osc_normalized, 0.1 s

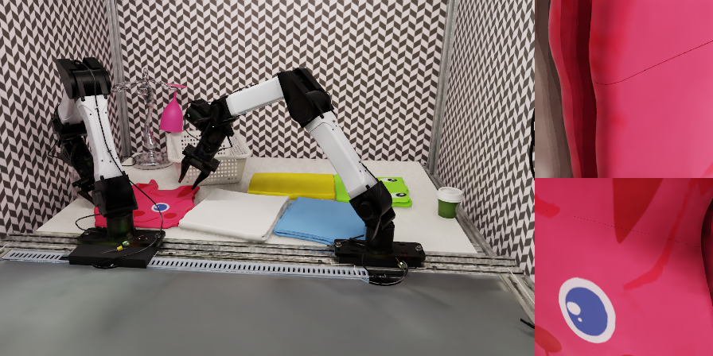R 223 197 86, -4 51 -86, 3 -86 -52, 31. L 199 437 22, -14 -43 -89, -22 -86 45, 40. Camera -955 -148 541, 93 10 -34, 10 -99 0

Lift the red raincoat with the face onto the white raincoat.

[0.000, 0.000, 0.000, 0.000, 0.000, 0.000, 0.33, 0.000, 0.000, -0.003, 0.005, -0.004, 0.001, 1.00]
